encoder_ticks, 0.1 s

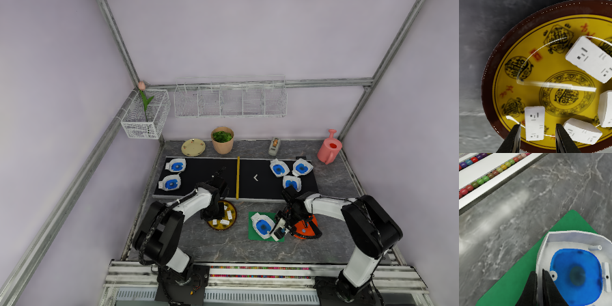R joints 32 106 52 -37 -45 -111, 181 -53 28, -37 60 -71, 66 70 25, 7. L joints -22 88 48 -49 0 -32, 226 212 38, 1 -1 -100, 17 -99 2, 32. Camera -100 89 894, 64 8 -76, 9 -100 -3
2412,3252,2645,1626,1537,784,7,1801,3047,2598,1494,2048,1688,32

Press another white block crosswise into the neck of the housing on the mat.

2418,3259,2646,1638,1554,784,0,1802,3070,2582,1513,2048,1689,33
